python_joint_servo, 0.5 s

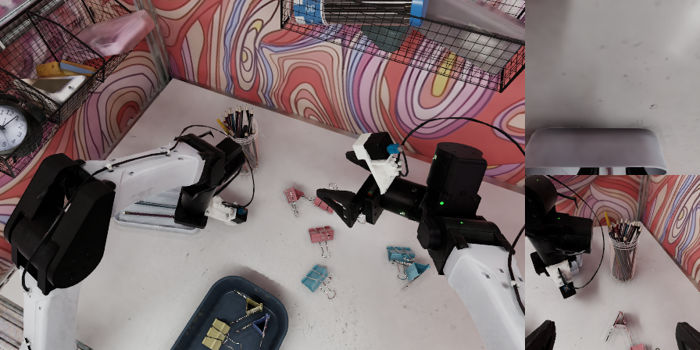R joints 18 120 95 -8 -55 -27, 476 -8 215, 22 92 -32, 97 -24 -2, 93. L joints -12 125 88 -63 -16 59, 361 274 18, -11 30 -95, -95 -31 1, 18. Camera 135 -10 722, 48 21 -85, 40 -92 0
right.servo_j([0.319, 2.100, 1.658, -0.139, -0.952, -0.467])
right.gripper.move(0.093)
left.servo_j([-0.214, 2.175, 1.533, -1.105, -0.276, 1.038])
left.gripper.move(0.018)

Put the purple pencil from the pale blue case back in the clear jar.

right.gripper.move(0.094)
left.servo_j([-0.212, 2.175, 1.527, -1.096, -0.278, 1.032])
left.gripper.move(0.000)
